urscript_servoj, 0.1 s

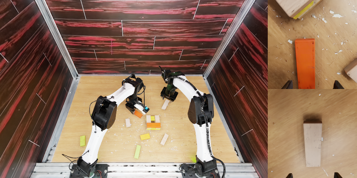R joints 16 132 118 -76 0 47, 430 -178 77, 0 0 -100, -51 -86 0, 48. L joints -32 134 115 -74 10 97, 361 51 54, -13 -11 -98, -78 62 3, 49. Camera -109 62 881, 62 0 -78, 0 -100 0
servoj([0.2747, 2.3008, 2.0636, -1.3220, 0.0053, 0.8194]) # right
rq_move(119) # right
servoj([-0.5552, 2.3316, 2.0129, -1.2998, 0.1811, 1.6882]) # left
rq_move(117) # left

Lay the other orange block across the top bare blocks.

rq_move(115) # right
servoj([-0.5720, 2.3480, 1.9156, -1.1456, 0.1790, 1.6531]) # left
rq_move(115) # left
